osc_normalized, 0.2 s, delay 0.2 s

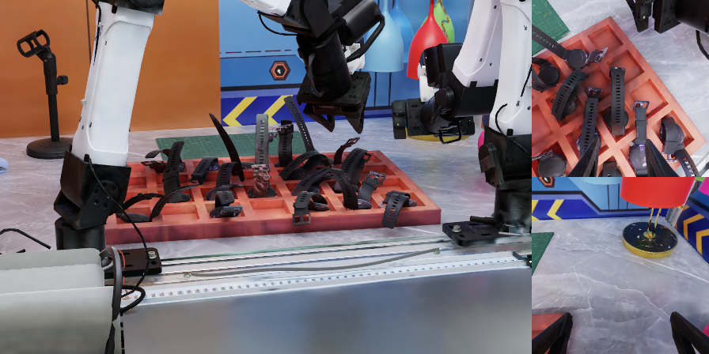R 374 -317 82, 91 -15 -40, -14 -99 4, 96. L 203 -111 134, 45 -38 -81, -61 -79 4, 45. Camera -1071 299 471, 93 -21 -30, -22 -98 0

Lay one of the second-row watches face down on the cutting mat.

[0.000, 0.000, 0.000, 0.000, 0.000, 0.000, -1.00, 0.009, -0.001, -0.028, 0.000, 0.000, 0.000, 0.05]
